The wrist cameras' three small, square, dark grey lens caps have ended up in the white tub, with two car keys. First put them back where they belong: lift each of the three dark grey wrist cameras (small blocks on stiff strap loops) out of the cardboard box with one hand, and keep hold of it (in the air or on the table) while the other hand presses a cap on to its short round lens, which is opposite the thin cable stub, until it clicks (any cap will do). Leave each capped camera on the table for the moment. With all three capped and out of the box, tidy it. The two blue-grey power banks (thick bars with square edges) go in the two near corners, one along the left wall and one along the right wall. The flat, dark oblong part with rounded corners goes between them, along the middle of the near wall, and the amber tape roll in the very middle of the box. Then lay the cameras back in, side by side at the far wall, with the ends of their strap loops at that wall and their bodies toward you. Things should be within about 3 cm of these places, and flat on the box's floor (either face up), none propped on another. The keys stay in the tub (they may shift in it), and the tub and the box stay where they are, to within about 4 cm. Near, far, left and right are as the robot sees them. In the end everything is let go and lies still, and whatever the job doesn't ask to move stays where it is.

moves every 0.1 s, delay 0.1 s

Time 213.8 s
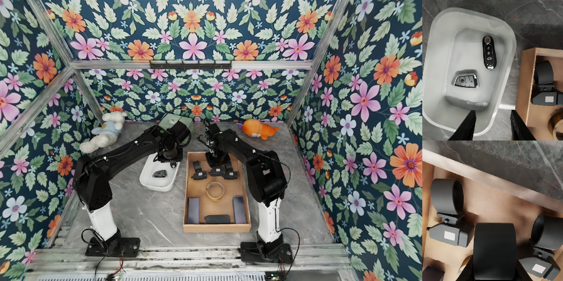C550 R504704378485598511593510535035 L455686375493594533600504509042

R494530504 L494497503500507496500
R494527503 L496497503500506496500
R496526502 L497497503500506497500
R497526500 L497496503500505497500
R498526499 L496496503500505497500
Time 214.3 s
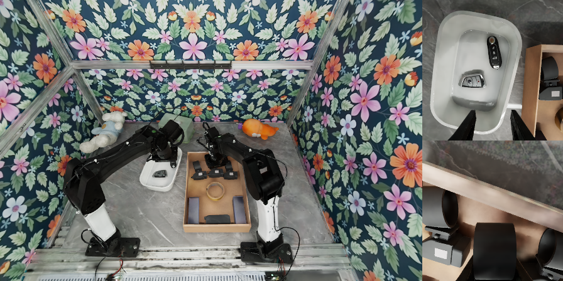C550 R503710380484598513593511534035 L451684375496594533600503504042

R498526499 L496496503500504497500
R499526498 L496496502500504497500
R499525498499501498490 L498497502500504497500
R499522497499501497490 L500499502500503497500
R499519497499501497490 L502500503500503497500
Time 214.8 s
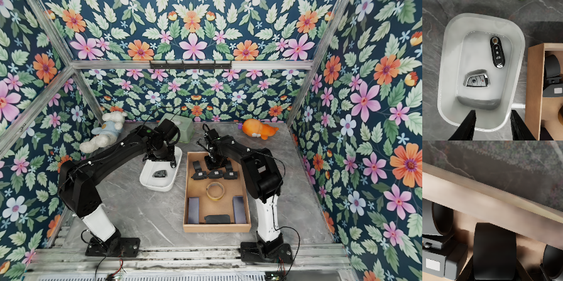C550 R503713381484598513593511534035 L448682374498594534600502501042

R499517497499501497490 L502501504499502497500
R499517497498501498490 L503500505500502497500
R499517496498501498490 L503500505500502497500
R500515496498501498490 L503500504500502497500
R500509497 L503500503
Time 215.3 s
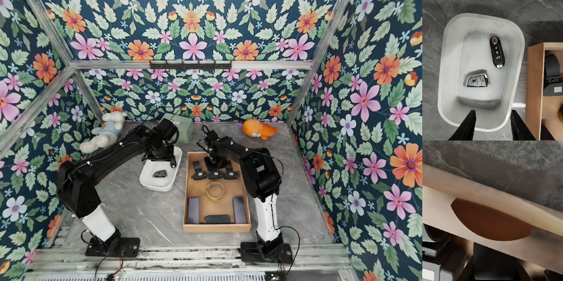C550 R503716380485598513594510534035 L448682375499594533600501500042

R500502500 L502500502
R500502500
R500502500
hold
hold
